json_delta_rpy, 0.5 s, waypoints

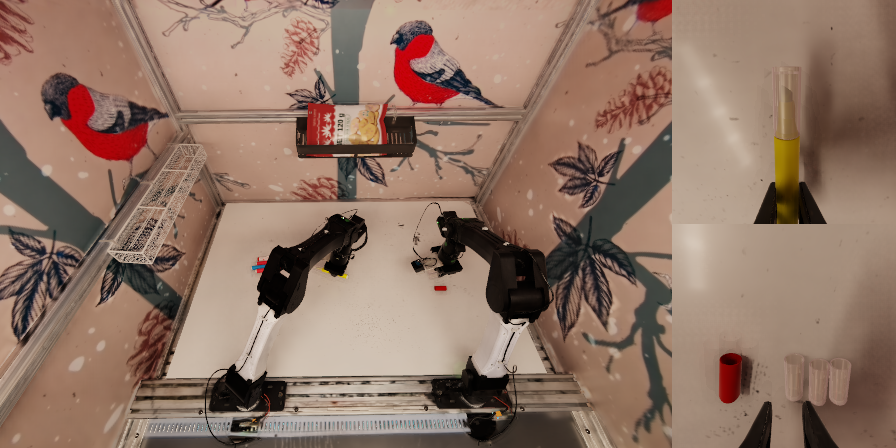R 358 -299 42, -1 -1 -100, 98 21 -1, 22. L 360 66 45, 0 14 -99, 93 -35 -5, 14. Camera -118 64 881, 64 0 -77, -1 -100 0

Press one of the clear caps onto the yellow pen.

{"right": {"position": {"x": 1.4, "y": 1.2, "z": 1.0}, "rotation": {"roll": 0.3, "pitch": -0.3, "yaw": 0.0}, "grip": 0.22}, "left": {"position": {"x": -13.8, "y": 23.8, "z": -16.8}, "rotation": {"roll": 5.7, "pitch": 3.8, "yaw": 13.0}, "grip": 0.00}}
